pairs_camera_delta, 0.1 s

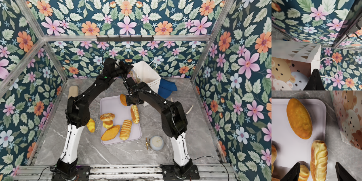R -14 84 930, -11 37 92, 97 -14 17, 63. L -29 -166 938, 76 -38 52, 13 -70 -71, 0. Camera 893, 0 -63 -77

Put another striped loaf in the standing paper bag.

R: position x=+1 y=+4 z=+7 rotation rx=-1.9 ry=+2.9 rz=-0.4 grip=-1 | L: position x=-1 y=+4 z=+8 rotation rx=-1.3 ry=-0.6 rz=+0.1
